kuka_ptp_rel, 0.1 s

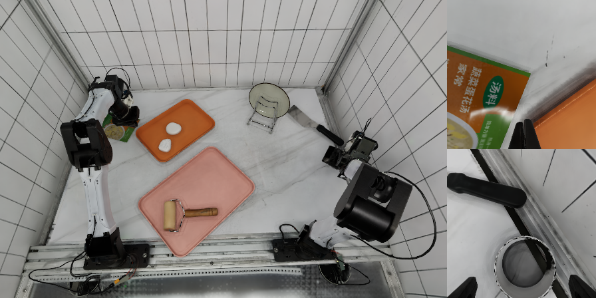R joints -35 89 39 0 -3 -3, 312 -507 57, 56 -32 -77, -50 -87 -1, 91. L joints 5 146 130 -67 7 0, 524 327 31, 15 -13 -98, 5 -99 13, 0. Camera -103 -25 847, 52 -3 -86, -4 -100 1

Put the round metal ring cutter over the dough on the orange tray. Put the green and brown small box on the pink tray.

R: PTP_REL {A1 0.01, A2 1.29, A3 -0.06, A4 1.26, A5 0.02, A6 0.03}
R: GRIP(92.2)
L: PTP_REL {A1 0.08, A2 0.30, A3 -0.65, A4 0.94, A5 0.46, A6 -0.12}
L: GRIP(0.3)
